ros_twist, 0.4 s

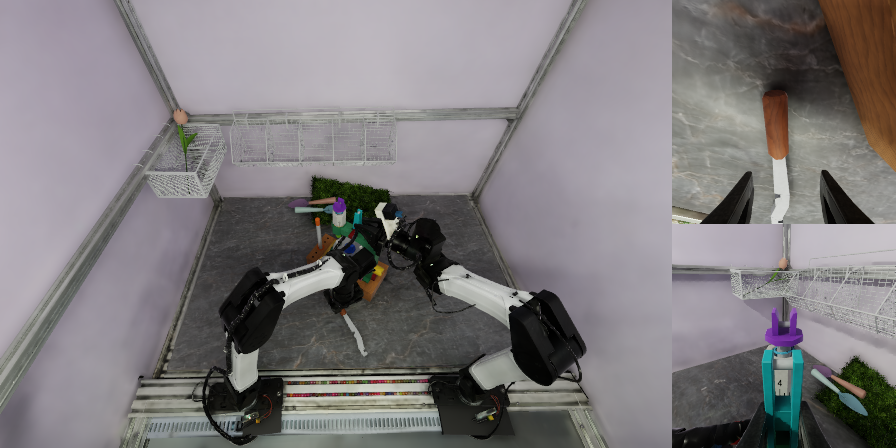R 367 -18 293, 55 84 1, 84 -55 0, 21. L 232 30 63, 3 -4 -100, 46 -89 5, 45. Camera -113 59 888, 63 -1 -78, -2 -100 0

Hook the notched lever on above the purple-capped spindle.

right_twist: {linear: {x: 0.000, y: 0.000, z: 0.000}, angular: {x: 0.00, y: 0.00, z: 0.00}}
right_gripper: {position: 0.014}
left_twist: {linear: {x: 0.001, y: 0.002, z: 0.001}, angular: {x: 0.01, y: -0.01, z: 0.01}}
left_gripper: {position: 0.046}
